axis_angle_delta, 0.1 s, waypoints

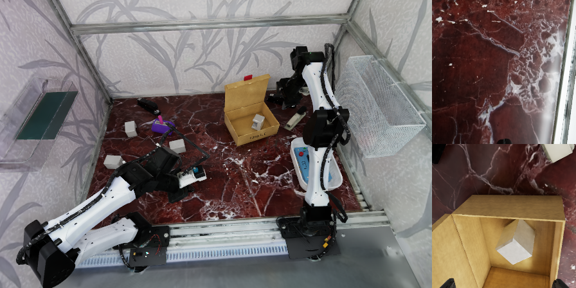R 488 -283 179, 24 17 -96, -95 -18 -27, 67. L 122 112 131, 11 -56 -82, -98 -20 0, 0. Camera -199 32 872, 57 -2 -82, -6 -100 -2

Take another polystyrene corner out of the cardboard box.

right position: 0.1 3.2 -4.4; rotation: 0.52 0.39 -0.76 28.1; gripper: 6.6
left position: -0.1 0.0 0.0; rotation: 0.38 0.31 0.87 0.6
